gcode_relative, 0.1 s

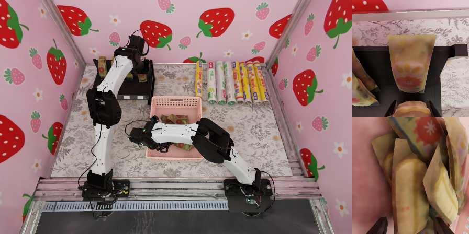R 226 29 37, 47 -33 -82, 26 -83 49, 54. L 568 180 148, 52 -1 -85, -5 -100 -2, 32. Camera -167 -3 889, 51 1 -86, -1 -100 -1

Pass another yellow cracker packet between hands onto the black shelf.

T1 G91 G1 X0.0 Y0.0 Z0.0 A0.1 B0.0 C0.2 S48.5
T2 G91 G1 X0.0 Y0.0 Z0.0 A0.0 B0.0 C0.0 S30.3
